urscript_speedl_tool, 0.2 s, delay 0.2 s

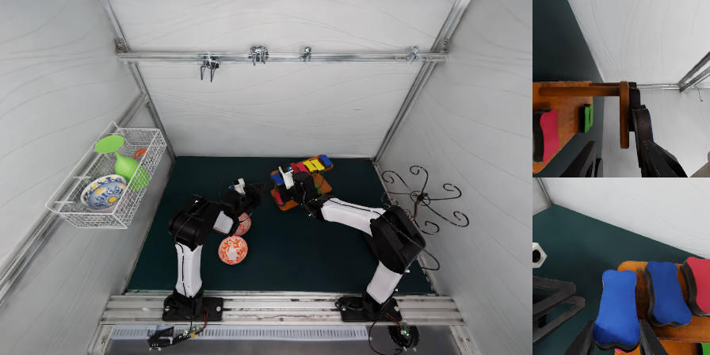R 65 702 577, -45 45 78, 87 0 50, 36. L -10 738 587, 68 2 73, 5 -100 -1, 40. Camera 875, 0 75 66, 100 0 0

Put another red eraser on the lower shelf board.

speedl(in_tool([0.005, 0.002, -0.004, 0.00, 0.02, 0.00]), a=5) # right
rq_move(117) # right
speedl(in_tool([0.000, 0.000, 0.000, 0.00, 0.00, 0.00]), a=5) # left
rq_move(141) # left
